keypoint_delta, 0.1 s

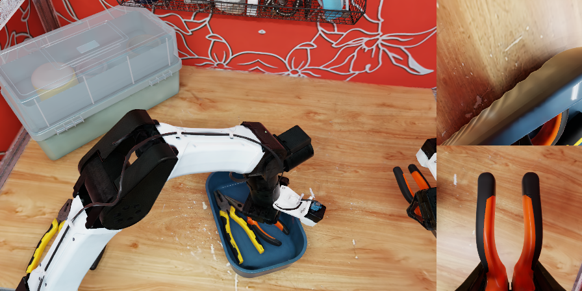R 391 586 322, -7 91 40, 98 -1 20, 46. L 121 704 365, 21 98 -6, -42 4 -91, 13. Camera 724, 1 78 63, 100 -1 0

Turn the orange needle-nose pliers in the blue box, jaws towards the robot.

R500500500543500509457500491 L506468506493499497482503473
